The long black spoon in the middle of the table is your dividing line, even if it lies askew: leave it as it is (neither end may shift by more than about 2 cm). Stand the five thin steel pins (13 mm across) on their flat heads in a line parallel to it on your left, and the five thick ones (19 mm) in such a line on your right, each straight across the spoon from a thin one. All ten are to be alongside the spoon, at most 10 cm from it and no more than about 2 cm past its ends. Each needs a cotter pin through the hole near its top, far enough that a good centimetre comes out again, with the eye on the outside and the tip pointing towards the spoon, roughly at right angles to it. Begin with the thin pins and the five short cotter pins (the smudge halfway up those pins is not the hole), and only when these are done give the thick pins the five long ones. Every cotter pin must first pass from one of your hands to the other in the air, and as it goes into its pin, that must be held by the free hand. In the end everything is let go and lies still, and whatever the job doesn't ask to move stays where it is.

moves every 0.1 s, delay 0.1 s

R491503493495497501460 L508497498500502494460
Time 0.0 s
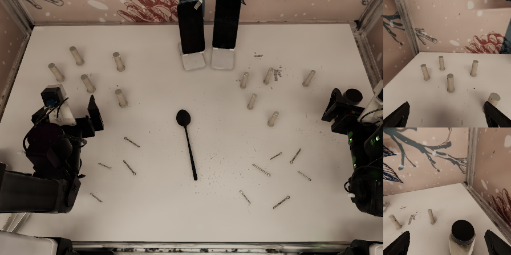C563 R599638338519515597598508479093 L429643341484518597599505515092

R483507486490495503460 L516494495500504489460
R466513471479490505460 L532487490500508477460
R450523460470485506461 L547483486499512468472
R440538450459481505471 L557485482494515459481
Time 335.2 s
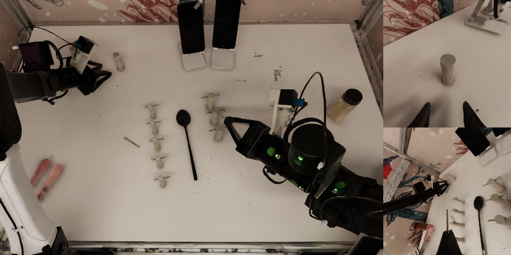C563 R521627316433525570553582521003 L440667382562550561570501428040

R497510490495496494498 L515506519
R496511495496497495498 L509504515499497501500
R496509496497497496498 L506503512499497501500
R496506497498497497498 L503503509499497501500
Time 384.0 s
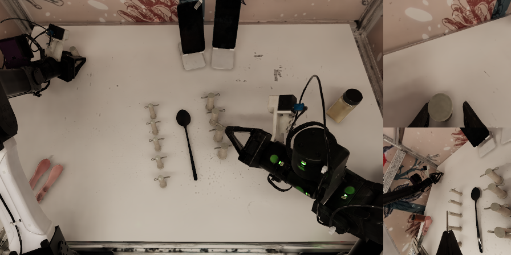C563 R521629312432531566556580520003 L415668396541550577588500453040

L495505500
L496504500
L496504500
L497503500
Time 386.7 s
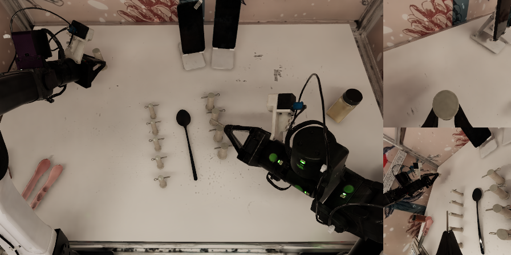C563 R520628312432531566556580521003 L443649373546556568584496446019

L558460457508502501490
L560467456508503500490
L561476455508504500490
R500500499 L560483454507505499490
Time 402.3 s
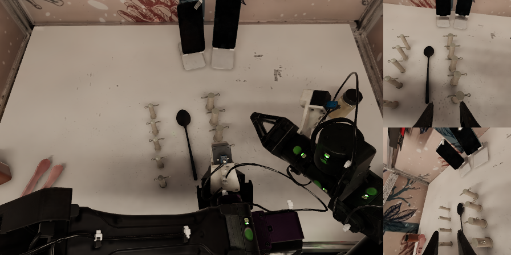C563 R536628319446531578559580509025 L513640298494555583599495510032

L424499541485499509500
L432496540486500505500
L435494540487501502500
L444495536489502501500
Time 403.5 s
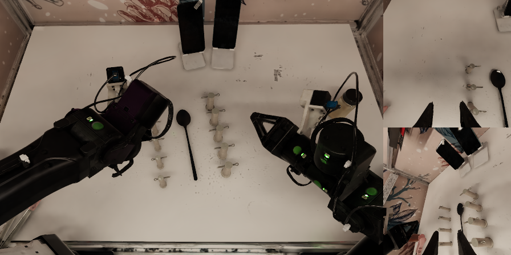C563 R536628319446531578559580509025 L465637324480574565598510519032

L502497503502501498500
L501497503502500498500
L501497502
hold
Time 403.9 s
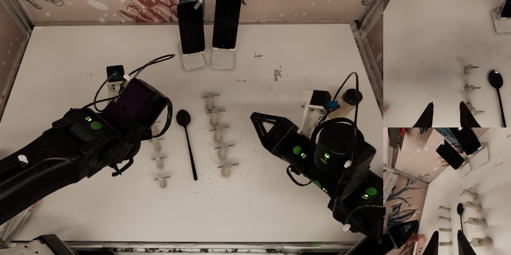C563 R536628319446531578559580509025 L465636325482573566598508518032

hold
hold
hold
hold
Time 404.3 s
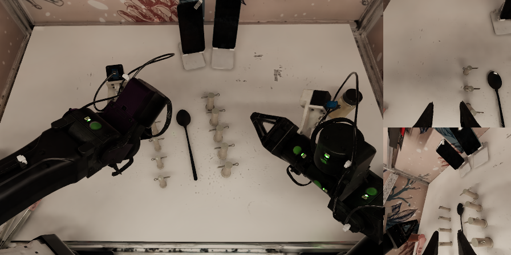C563 R536628319446531578559580509025 L466636325482573566598508518032

hold
hold
hold
hold
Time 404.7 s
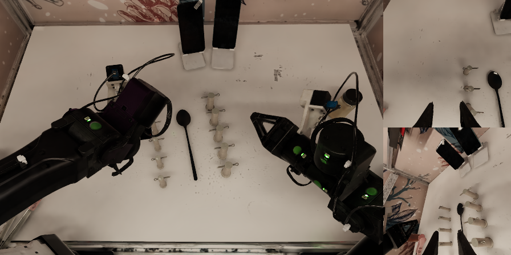C563 R536628319446531578559580509025 L465636325482573566598508518032

hold
hold
hold
hold
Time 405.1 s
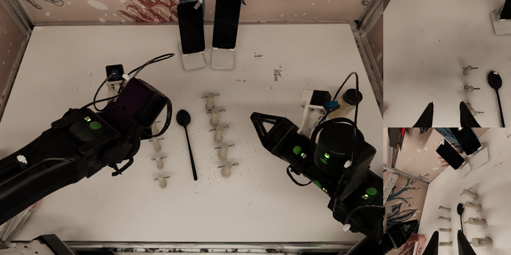C563 R536628319446531578559580509025 L465636325482573566598508518032

done
